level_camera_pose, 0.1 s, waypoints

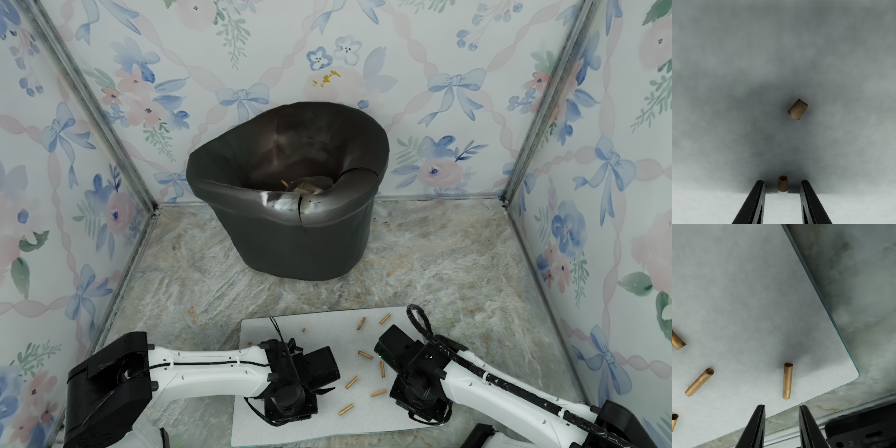R 126 828 229, -1 100 4, 88 3 -47, 24. L -123 860 226, 0 100 0, 99 0 15, 25. Camera 876, -3 75 66, 100 4 0
R531707307499600504588503453024 L469715307500600500599500515025

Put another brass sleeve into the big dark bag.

R532710306500600500587500450025 L469715307500600501599500515025
